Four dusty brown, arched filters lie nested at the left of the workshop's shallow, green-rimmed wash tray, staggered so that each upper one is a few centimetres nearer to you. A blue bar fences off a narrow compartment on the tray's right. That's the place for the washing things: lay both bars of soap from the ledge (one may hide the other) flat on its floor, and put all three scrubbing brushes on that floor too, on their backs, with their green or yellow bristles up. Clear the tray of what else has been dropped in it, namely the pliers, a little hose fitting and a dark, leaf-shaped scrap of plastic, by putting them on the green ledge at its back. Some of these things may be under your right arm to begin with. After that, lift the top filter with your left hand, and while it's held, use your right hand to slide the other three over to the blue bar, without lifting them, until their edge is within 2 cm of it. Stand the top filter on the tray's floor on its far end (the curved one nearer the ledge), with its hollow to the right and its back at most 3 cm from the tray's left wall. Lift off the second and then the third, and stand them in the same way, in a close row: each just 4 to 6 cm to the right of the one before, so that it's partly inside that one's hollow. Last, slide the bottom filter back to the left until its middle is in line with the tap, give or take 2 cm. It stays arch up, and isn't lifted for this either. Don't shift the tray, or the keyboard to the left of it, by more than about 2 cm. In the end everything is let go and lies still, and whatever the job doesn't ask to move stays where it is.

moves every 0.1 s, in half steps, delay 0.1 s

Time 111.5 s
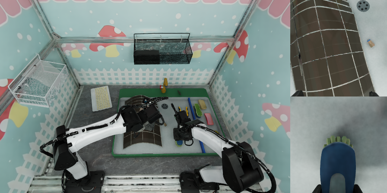C550 R556707339498597524600503495035 L502666345512581558598500480071

R455490538505520497490
R455490536507518496490
R470488531507516496490
R481496527510514498490
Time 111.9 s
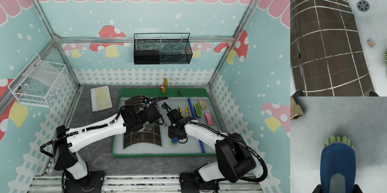C550 R549708342500597523599502489035 L502666345512581558598500480071

R491502524508512498490
R493508524507508496490
R493510522507506496490
R492510520507506496490
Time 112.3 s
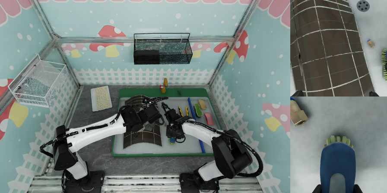C550 R548710343501597523599503486035 L502666345512581558598500480071

R492508520509504496490
R494512518507504496490
R497508513507504496490
R500506510505504495490
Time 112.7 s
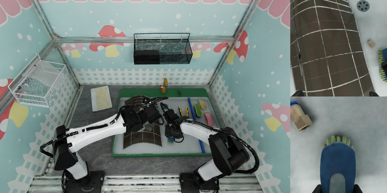C550 R546712344500597524599503485035 L502666345512581558598500480071

R502502508505504495490
R502502508505504495490
R504500507505504495490
R504500507505504495490
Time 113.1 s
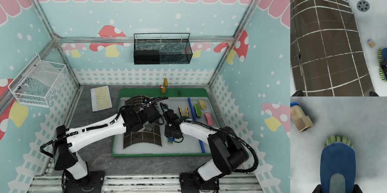C550 R546712344501597525599503485035 L502666345512581558598500480071

R503502505503504495490
R503502503
hold
hold
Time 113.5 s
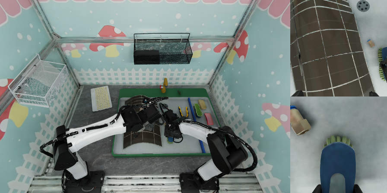C550 R546712345503596526599502483035 L502666345512581558598500480071

hold
hold
hold
R498498500500498500515
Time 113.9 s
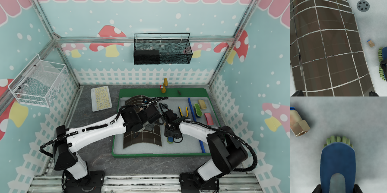C550 R546712345503596526599501483035 L502666345512581558598500480071

R498498500500498500515
R498498500500498500511
hold
hold
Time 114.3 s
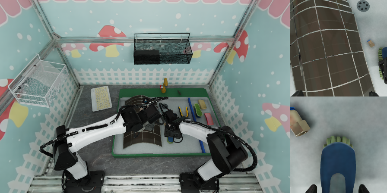C550 R546712345503596526599501483048 L502666345512581558598500480071

hold
R500456500
R500412498
R517400504510498500500
R537408508520496500500
R567450508529494494500
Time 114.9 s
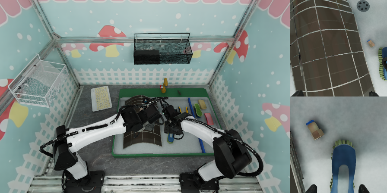C550 R545701348501595531599504484048 L502666345512581558598500480071

R585480516535492490500
R591498523540490487500
R582490539547486490500
R548482541540486493500
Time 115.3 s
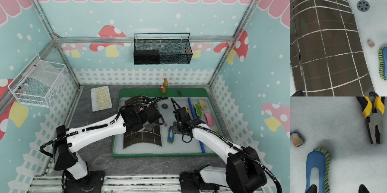C550 R558698348504589545599503486048 L502666345512581558598500480072

R539476547540486495500
R534478544540486495500
R539484537538488498500
R525484529531490499500
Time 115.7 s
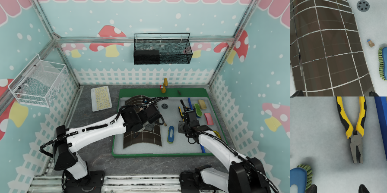C550 R567698352506580559599501489048 L502666345512581558598500480072

R513478532529488502500
R508478529527488502500
R515482523525490501500
R512484520523490501500
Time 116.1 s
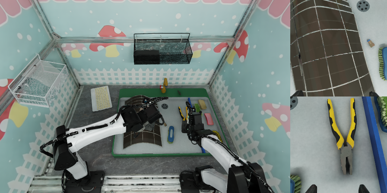C550 R571697355505574567600500491048 L502666345512581558598500480072

R509484521521490502500
R508484519521490502500
R508484519521490502500
R508484517519490502500
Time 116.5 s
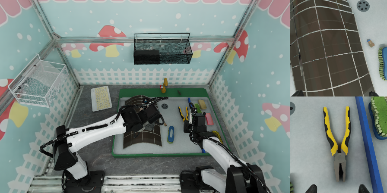C550 R575697357505569572600500493048 L502666345512581558598500480072

R501484514517492502500
R496484511513492503500
R493486508511494504500
R495488505509494504500
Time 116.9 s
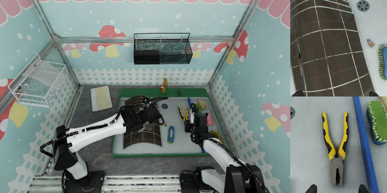C550 R575696359504566575600500495048 L502666345512581558598500480072

R495490505509496504500
R495490503509496504500
R497490503507496503500
R497492503
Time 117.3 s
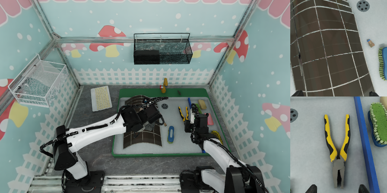C550 R575696359503565576600501496048 L502666345512581558598500480072

R498496502
hold
hold
hold
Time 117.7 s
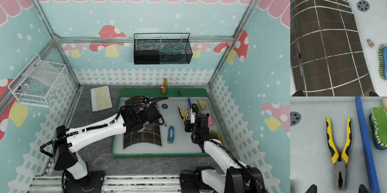C550 R575695359501563577600502497048 L502666345512581558598500480072

hold
R503522522500500500524
R503540544500498500524
R504552558498496500513
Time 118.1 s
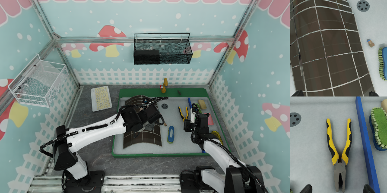C550 R575697361501563577600502497071 L502666345512581558598500480072

R504550567
R502528577510494500500
R500512586516494501500
R499496572516496501500
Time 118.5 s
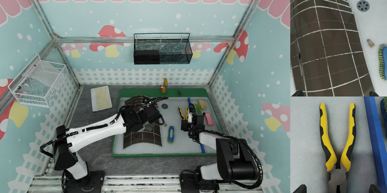C550 R576710368500569573600502499072 L502666345512581558598500480072

R499496562516496501500
R499498551512498499500
R500508547508498500500
R500510539506500501500
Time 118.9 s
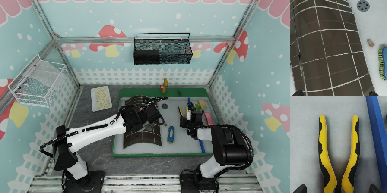C550 R576712374499566575600502500072 L502666345512581558598500480072

R499508535506500501500
R501506533
R501506531
R501506531
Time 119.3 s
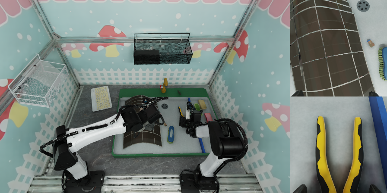C550 R576715377499565576600502500072 L502666345512581558598500480072

R502506528
R501506524
R500502520
R501500516
